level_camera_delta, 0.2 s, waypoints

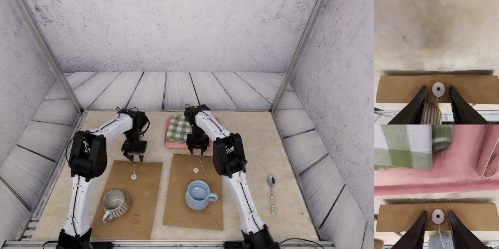R 50 842 574, -1 99 -13, 100 0 -9, 39. L -236 838 532, -1 98 -19, 100 0 -6, 39. Camera 880, 0 74 67, 100 0 0

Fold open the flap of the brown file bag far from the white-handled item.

R500498498499500499501 L500499503501500500501
